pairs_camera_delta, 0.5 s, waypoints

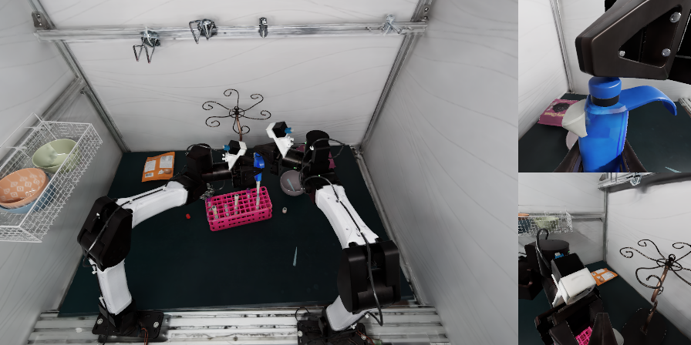R -3 -69 738, -89 -29 34, 44 -70 56, 0. L -5 -19 803, 98 -13 17, 21 76 -62, 32. Camera 876, -1 -64 -77

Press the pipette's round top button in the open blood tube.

R: position x=-2 y=+3 z=+2 rotation rx=-1.2 ry=+0.3 rz=+0.1 | L: position x=+0 y=-2 z=-3 rotation rx=+0.7 ry=+0.7 rz=+0.1 grip=-32
